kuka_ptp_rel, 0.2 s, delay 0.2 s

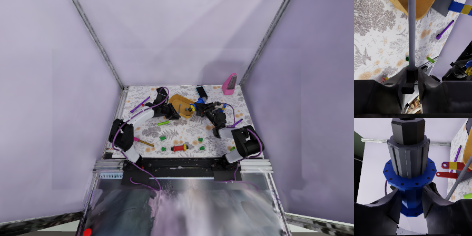R joints 17 88 25 73 -18 94, 351 -103 238, 80 58 16, 12 10 -99, 34. L joints -28 96 70 -26 28 -58, 311 22 151, 25 -66 -70, 24 -66 71, 21. Camera -174 11 958, 51 2 -86, 1 -100 -2

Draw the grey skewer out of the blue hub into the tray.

R: GRIP(0.0)
L: PTP_REL {A1 -1.94, A2 4.23, A3 4.42, A4 -1.71, A5 -5.25, A6 -3.82}
L: GRIP(0.0)
